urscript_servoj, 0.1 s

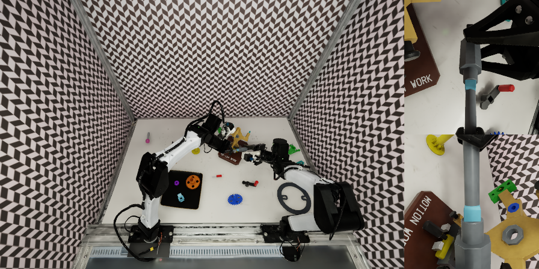R joints 5 81 37 15 -41 -78, 363 -159 150, 60 71 -38, 61 -11 78, 37. L joints -38 112 101 -44 33 -4, 337 -70 189, 3 -72 -69, -70 -51 50, 9. Camera -120 56 881, 63 1 -78, 0 -100 -2
servoj([0.0858, 1.4126, 0.6488, 0.2635, -0.7213, -1.3595]) # right
rq_move(151) # right
servoj([-0.6584, 1.9618, 1.7687, -0.7696, 0.5689, -0.0761]) # left
rq_move(231) # left

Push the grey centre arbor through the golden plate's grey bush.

rq_move(255) # right
rq_move(255) # left
